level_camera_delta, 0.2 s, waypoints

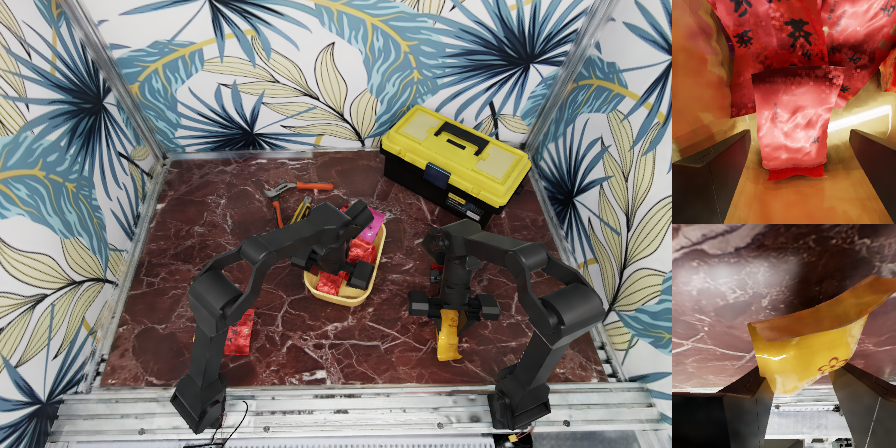R 233 835 268, -1 87 -50, 100 -3 -8, 33. L -25 833 397, -3 100 1, 93 3 -35, 73. Camera 869, -2 83 55, 100 2 0

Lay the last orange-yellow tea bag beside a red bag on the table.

R500500500500500500467 L500513500500500500501
